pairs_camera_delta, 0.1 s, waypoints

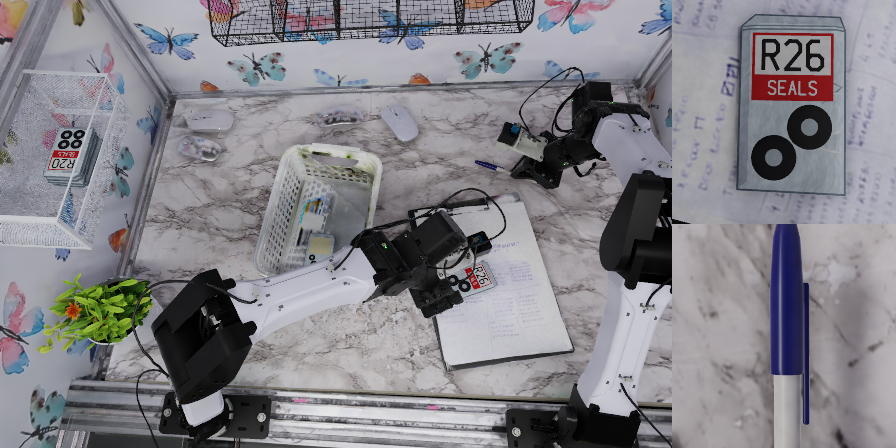R 379 -107 915, -38 21 90, 40 -84 36, 7. L 187 96 776, 55 20 81, 32 84 -43, 85. Camera 854, -11 -41 -90

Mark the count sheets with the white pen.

R: position x=-34 y=-7 z=-64 rotation rx=+11.9 ry=-16.7 rz=+5.2 grip=-7 | L: rotation rx=+0.2 ry=+0.3 rz=-0.1 grip=+1
